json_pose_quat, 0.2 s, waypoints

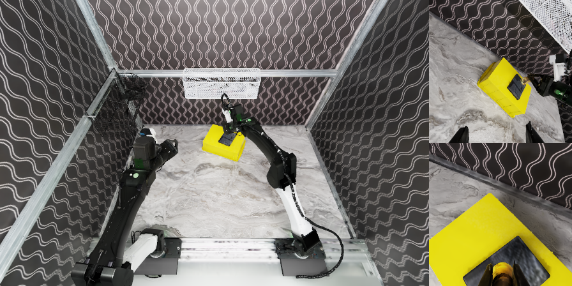R 578 -6 172, 64 31 -70, 42 -91 -1, 19. L 335 244 310, 87 -23 -44, 12 -76 64, 50. Camera -125 58 902, 62 1 -78, 1 -100 0
{"right": {"position": [0.578, -0.006, 0.172], "rotation": [0.089, -0.901, -0.198, -0.376], "gripper": 0.019}, "left": {"position": [0.335, 0.244, 0.310], "rotation": [0.266, 0.820, 0.221, 0.457], "gripper": 0.050}}

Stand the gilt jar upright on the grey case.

{"right": {"position": [0.575, -0.008, 0.170], "rotation": [0.080, -0.905, -0.199, -0.368], "gripper": 0.012}}
